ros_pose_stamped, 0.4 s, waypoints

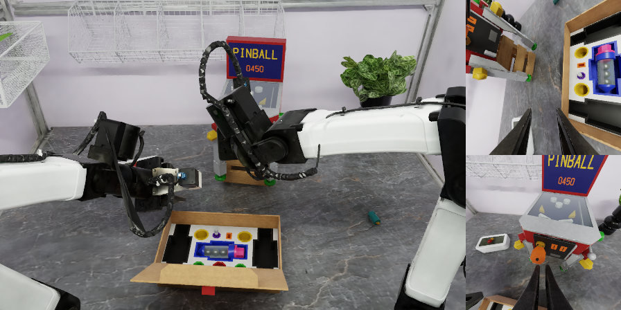R 331 -20 232, 90 7 -42, 8 -100 1, 11. L 277 110 135, 49 -62 -61, -77 1 -63, 34. Camera -357 22 678, 81 -3 -58, -4 -100 0
right_pose: {position: {x: 0.3306, y: -0.0195, z: 0.2319}, orientation: {x: -0.842, y: -0.035, z: -0.538, w: 0.017}}
right_gripper: {position: 0.0109}
left_pose: {position: {x: 0.2774, y: 0.1096, z: 0.1355}, orientation: {x: -0.548, y: 0.711, z: -0.442, w: 0.006}}
left_gripper: {position: 0.0342}

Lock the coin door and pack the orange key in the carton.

right_pose: {position: {x: 0.3204, y: -0.0120, z: 0.2299}, orientation: {x: -0.770, y: 0.036, z: -0.636, w: -0.033}}
right_gripper: {position: 0.0250}
left_pose: {position: {x: 0.3053, y: 0.1215, z: 0.1750}, orientation: {x: -0.447, y: 0.658, z: -0.606, w: 0.018}}
left_gripper: {position: 0.0391}
